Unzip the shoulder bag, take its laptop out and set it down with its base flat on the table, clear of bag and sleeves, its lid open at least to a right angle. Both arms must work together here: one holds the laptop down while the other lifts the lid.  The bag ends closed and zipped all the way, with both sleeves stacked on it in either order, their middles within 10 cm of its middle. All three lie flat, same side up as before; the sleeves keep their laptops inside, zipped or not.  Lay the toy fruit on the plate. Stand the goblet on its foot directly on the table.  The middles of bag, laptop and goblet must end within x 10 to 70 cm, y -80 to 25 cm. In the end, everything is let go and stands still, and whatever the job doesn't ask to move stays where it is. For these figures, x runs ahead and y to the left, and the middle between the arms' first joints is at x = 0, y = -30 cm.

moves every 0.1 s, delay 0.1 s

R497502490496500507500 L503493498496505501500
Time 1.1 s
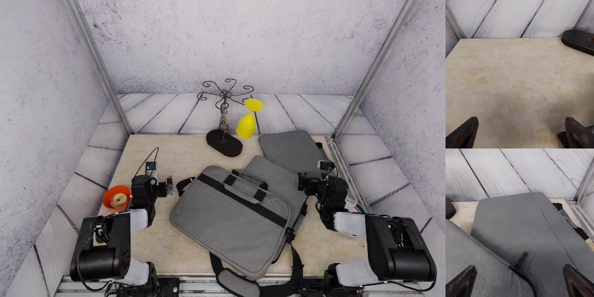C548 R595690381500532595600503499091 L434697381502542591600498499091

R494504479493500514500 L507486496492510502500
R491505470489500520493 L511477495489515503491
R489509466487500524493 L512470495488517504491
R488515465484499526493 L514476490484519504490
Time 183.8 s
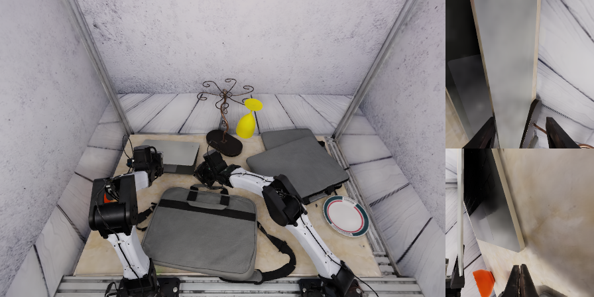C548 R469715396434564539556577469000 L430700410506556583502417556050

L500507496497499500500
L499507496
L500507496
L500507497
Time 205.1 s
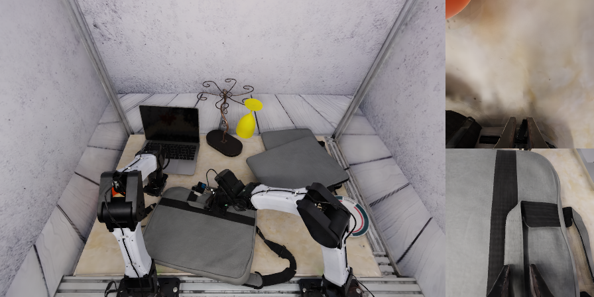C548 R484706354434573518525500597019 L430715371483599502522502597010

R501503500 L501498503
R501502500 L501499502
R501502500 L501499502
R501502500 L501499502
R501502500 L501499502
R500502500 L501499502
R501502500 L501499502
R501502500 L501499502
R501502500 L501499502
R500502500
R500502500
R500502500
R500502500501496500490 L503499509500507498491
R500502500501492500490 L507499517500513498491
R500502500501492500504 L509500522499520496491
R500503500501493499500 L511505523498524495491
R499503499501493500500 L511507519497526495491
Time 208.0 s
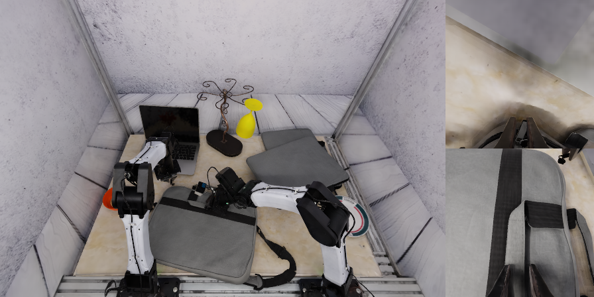C548 R485706355434574514520500598019 L443713386497600505591501541010

R499502499 L511508496493528499491
R499502499 L512508495494528500491
R499502499 L513507494495528501491
R499502499 L515507492495528501491
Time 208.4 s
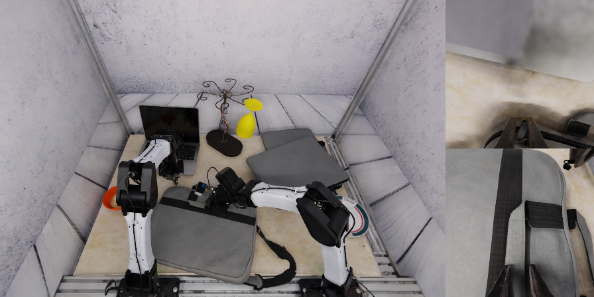C548 R485706355434574514520499598019 L448713387499600503599500515010

R499502499 L517507491495529501491
R500502499 L523506489496526502491
R500502499 L528506487496522502491
R500502499 L530506487496515502491
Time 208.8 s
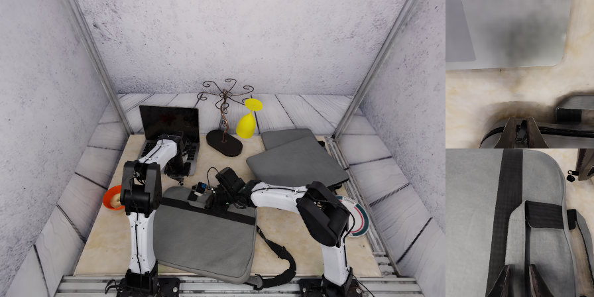C548 R485706355434573514519499598019 L455712385501600502599500488010

R500502499 L527506487497508502491
R500502499 L521505489497503502491
R500502499 L510505491497500502491
R500502499 L507505492497498502491
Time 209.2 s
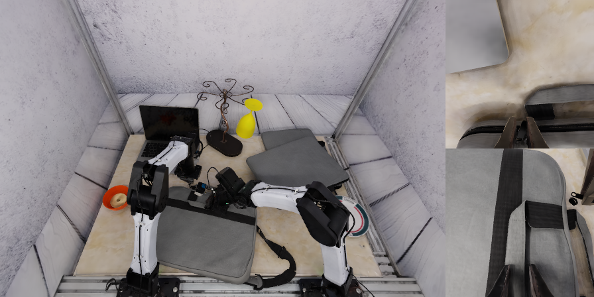C548 R485706355434573514519499598019 L466712383501600502597500476010

R500502499 L505505493497498503491
R500502499 L506505493497498503491
R500502499 L506505493497498503491
R500502499 L504505493497497502491
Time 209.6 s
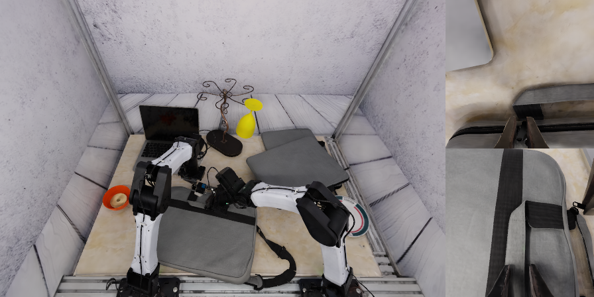C548 R485706354433573513518499598019 L470712382501600502597500476010

R500502500 L503505494497497503491
R500502500 L503506494497497503491
R500502500 L503506494497498503491
R500502500 L501506495497498503491
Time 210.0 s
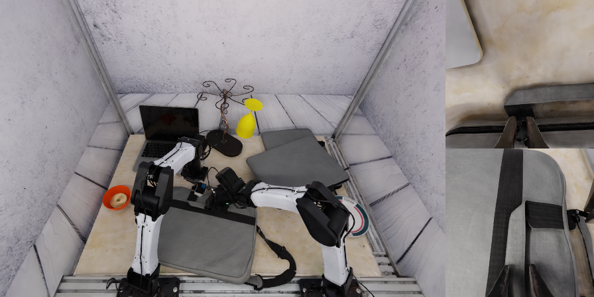C548 R484706354433573513518499598019 L472712381501600502597500476010

R500502500 L498506496497498503491
R500502500 L495506496497498503491
R500502500 L494507497497498503491
R500502500 L494507497497498503491
